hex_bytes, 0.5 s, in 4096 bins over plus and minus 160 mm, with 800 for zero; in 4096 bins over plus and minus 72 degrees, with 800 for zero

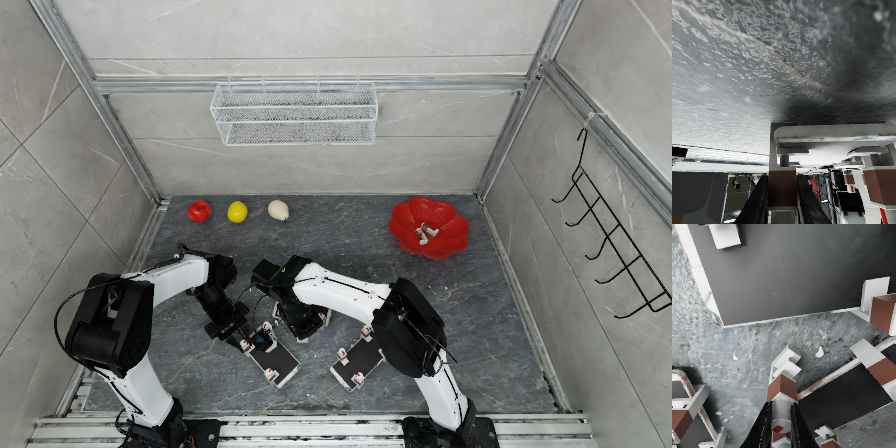R -86 808 341, 1 100 0, -61 1 79, 14. L -229 828 311, 42 79 -45, 73 0 68, 17. Camera 879, 0 76 65, 100 0 0

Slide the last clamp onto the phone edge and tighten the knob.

8C472164C7D17224B1FFF84381B8347FF804806FFF
